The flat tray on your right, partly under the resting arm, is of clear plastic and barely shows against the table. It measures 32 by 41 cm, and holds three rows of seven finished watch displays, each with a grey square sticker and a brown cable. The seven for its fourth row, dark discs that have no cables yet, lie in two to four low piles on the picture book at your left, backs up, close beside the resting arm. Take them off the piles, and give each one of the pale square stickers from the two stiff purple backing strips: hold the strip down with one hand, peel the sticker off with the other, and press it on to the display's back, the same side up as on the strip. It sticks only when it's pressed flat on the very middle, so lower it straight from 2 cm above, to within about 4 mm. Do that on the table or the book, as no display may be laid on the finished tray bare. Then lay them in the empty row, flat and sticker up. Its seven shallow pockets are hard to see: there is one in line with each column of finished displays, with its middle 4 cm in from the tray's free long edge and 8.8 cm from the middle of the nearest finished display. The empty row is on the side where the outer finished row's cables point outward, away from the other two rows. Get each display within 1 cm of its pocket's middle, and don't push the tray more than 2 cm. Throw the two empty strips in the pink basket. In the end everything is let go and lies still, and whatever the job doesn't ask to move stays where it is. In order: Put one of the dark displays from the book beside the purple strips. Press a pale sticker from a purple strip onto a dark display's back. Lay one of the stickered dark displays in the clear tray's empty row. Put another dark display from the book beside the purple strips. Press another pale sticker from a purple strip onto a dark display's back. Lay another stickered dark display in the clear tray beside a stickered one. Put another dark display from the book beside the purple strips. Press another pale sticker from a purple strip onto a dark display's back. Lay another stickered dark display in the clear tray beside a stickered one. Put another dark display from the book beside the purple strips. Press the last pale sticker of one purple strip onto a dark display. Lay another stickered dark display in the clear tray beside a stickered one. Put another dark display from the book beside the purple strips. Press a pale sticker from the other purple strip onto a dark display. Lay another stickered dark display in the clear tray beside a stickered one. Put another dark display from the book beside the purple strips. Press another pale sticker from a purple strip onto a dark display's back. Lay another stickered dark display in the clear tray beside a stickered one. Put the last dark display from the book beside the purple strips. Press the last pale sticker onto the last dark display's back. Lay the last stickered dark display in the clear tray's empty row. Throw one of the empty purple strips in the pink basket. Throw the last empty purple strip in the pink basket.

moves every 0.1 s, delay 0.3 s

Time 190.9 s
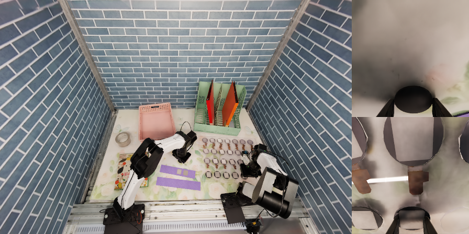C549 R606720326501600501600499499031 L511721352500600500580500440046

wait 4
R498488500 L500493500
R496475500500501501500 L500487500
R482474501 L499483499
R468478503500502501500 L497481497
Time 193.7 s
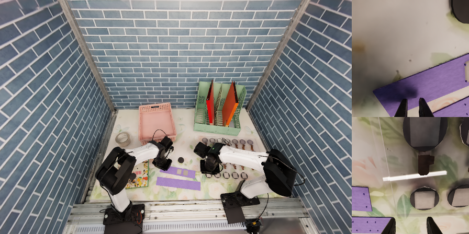C549 R546713327500600499600500493035 L487719337520598497587481455012

R468498509503505501500 L498509494498501500495
R473502508503504501500 L498508494
R476506507503504500500 L497507494
R473508507503503500500 L496507493
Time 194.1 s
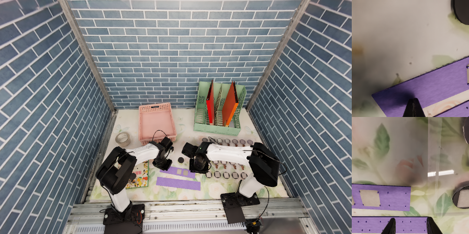C549 R531713328499600499599501490035 L487720337520598497587481455000

R474507507503502500500 L495507493499501500506
R478505508503502500500 L495506494
R483503508503502500500 L495506494
R486504507503501500500 L495506494
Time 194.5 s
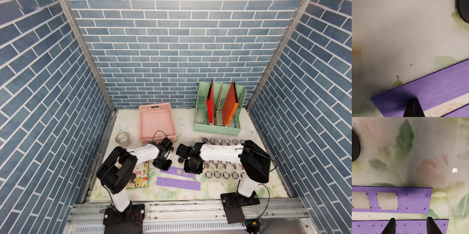C549 R525715328499600499599501487035 L487721337520598497587481455000

R489506507503501500500 L495506493
R489507506503501500500 L495506493
R488507507503500500500 L495506493
R488507506503500500500 L495506494
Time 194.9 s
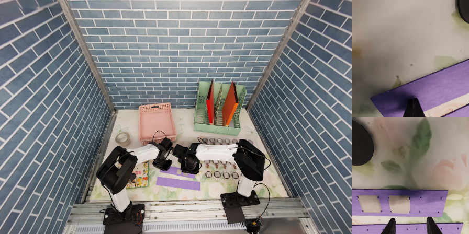C549 R521716329499600499599501486035 L487721337521598497587480455000

R489505507503500500500 L495506494
R491503506503500500500 L496505494
R492501506503500500500 L495505494
R493500506503500500500 L495506494
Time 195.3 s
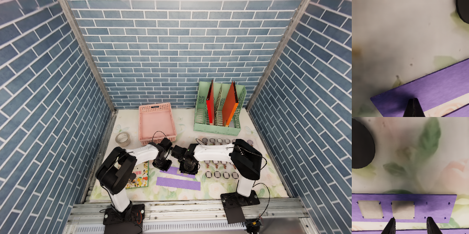C549 R520719329499600499599501485035 L487721337522598498587480455000

R494500506503500500500 L495506494
R494500506503500500500 L495506494
R496501505503500500500 L495505494
R498501504 L495506494
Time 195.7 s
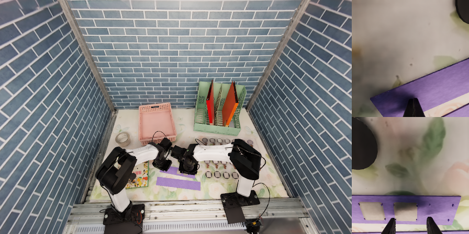C549 R519719329499600499599501485035 L487721337522598498587480455000

R500500503 L495505494
R500500502 L495505494
L495506494
L495506494
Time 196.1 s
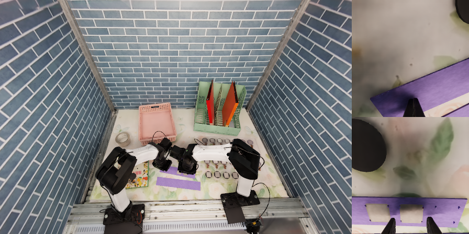C549 R517719330498600501599502485035 L487721337522598498587480455000

L495506494
L495506494
R499500499 L495506494
R496500499 L495505494
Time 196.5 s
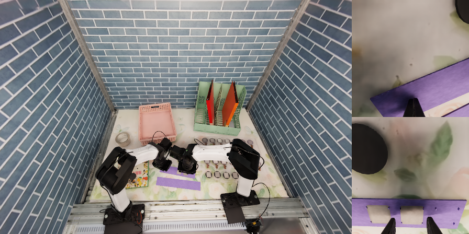C549 R517719330499600502599502485035 L487721337522598498587480455000

R497500499 L495506494
R498500499 L495506494
L495505494
L495505494
L495505494
L495506494
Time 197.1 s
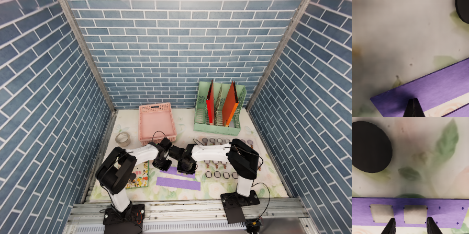C549 R516719330498600502599502485035 L487721337522597498587479455000

L495506494
L495505494
L496505494
L496505494498500502500
L495505494
L495505494498500502500
L496505494498500502500
R502503499499500498500 L496505494497500502500
R503507498499500497500 L495506494497500502500
R503508498499500497500 L496505494497500502500
R504507498499500497500 L495505494497500502500
R504505499 L495505494498500502500
R504505499499500498500 L496505494498500502500
R504506499 L496505494497500502500
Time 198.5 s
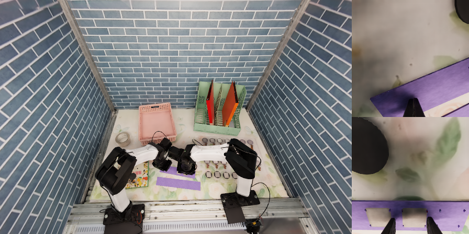C549 R517721330500600501599500485035 L487721337522597498587479455000

R504507499499500497500 L495505494497500502500
R504505499 L496505494497500502500
R504505499 L496505494498500502500
R504505499 L495505494498500502500
